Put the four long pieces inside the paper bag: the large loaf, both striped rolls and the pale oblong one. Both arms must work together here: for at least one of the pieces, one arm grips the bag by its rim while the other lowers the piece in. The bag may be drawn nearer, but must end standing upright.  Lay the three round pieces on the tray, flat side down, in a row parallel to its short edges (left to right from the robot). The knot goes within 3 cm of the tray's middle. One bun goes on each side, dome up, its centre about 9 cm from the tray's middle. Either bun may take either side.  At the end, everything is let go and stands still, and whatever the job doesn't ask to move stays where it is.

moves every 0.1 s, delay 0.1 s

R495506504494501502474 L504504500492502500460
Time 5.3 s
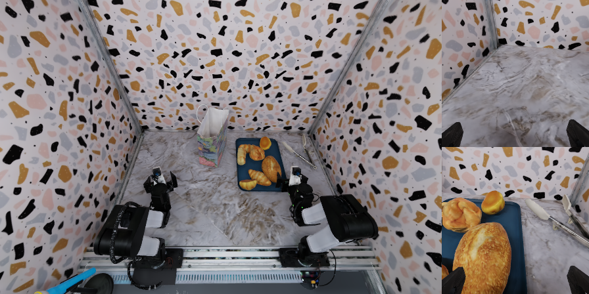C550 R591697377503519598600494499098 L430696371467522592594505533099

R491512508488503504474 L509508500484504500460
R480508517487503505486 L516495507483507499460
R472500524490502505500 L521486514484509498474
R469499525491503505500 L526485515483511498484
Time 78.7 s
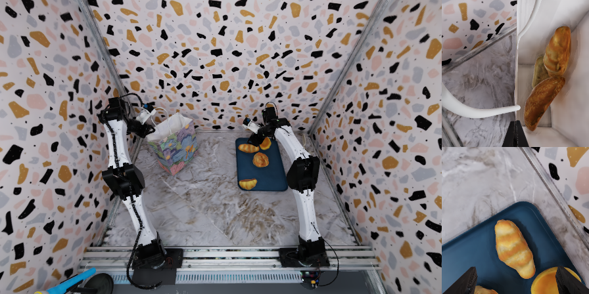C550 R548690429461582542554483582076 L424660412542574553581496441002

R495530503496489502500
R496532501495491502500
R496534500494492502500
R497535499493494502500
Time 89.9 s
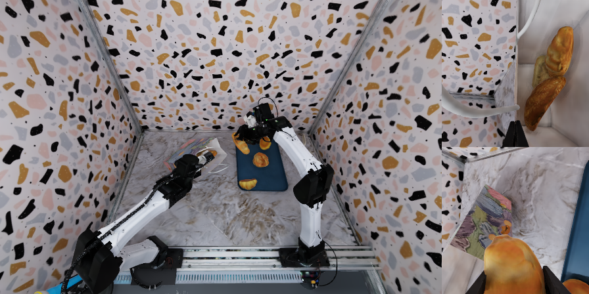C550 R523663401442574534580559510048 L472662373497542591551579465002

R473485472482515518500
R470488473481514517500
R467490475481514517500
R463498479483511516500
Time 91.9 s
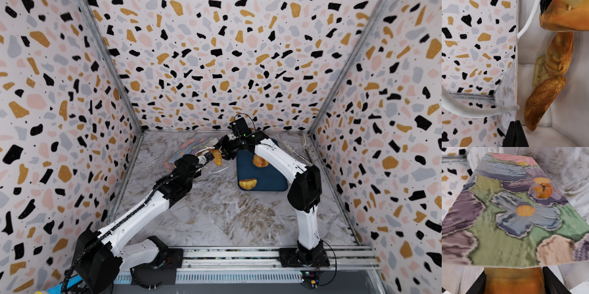C550 R497673388431569522560572464048 L472662373497542591551579465002

R492508505
R493508505
R493507505
R493507505
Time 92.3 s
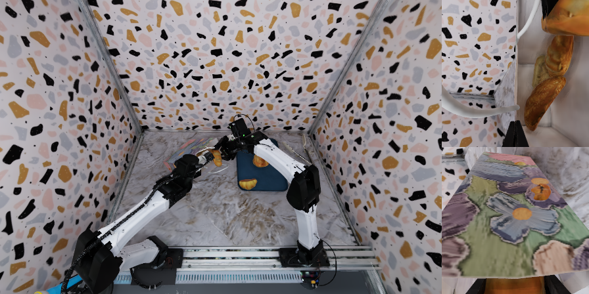C550 R496674389431569521560571464048 L472662373497542591551579465002

R495504503
R497500502
R499496501
R500496501
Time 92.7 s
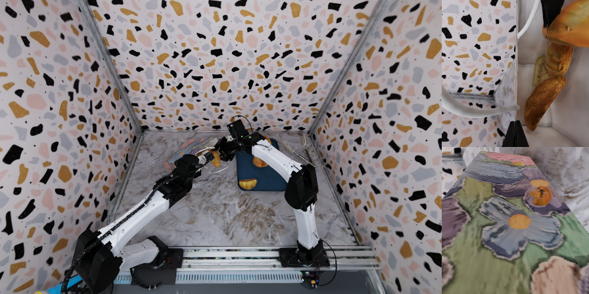C550 R495676389430569521560572464048 L472662373497542591551579465002

R500497501
R501499500
hold
hold
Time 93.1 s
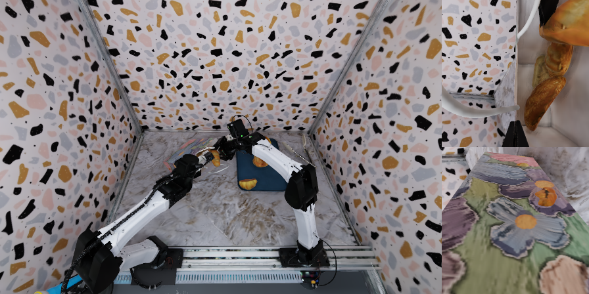C550 R495675390430568522559572465048 L472662373497542591551579465002

hold
R501501499499500500520
R501501499499500500520
R501501499499500500513
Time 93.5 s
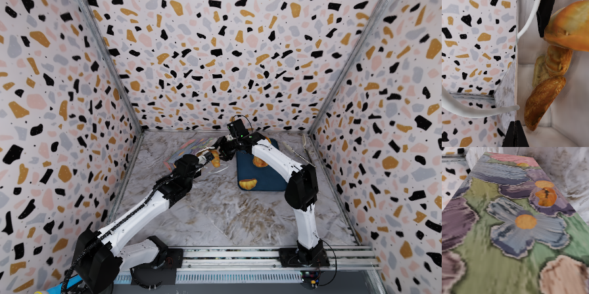C550 R495675390430568522559572465060 L472662373497542591551579465002

hold
hold
hold
hold
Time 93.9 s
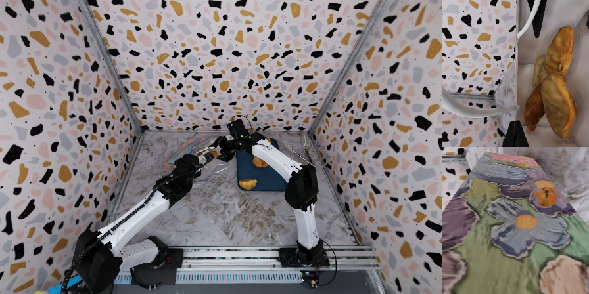C550 R495675390430568522559572465067 L472662373497542591551579465002

hold
R501502497
R502503496498499499500
R509494492500499498500
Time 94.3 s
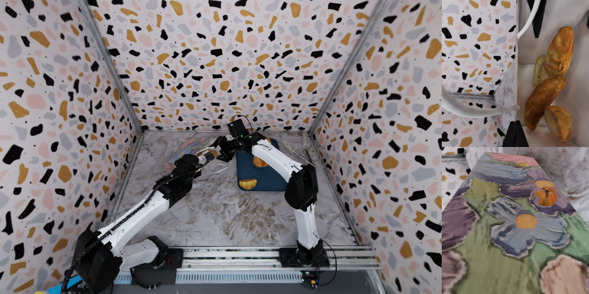C550 R495675390430568521559572465067 L472662373497542591551579465002

R517485489501500498500
R529477489506500496500 L501502500499500500500
R539469490512501495500 L501503499498501500500
R539467496514502495500 L501504499
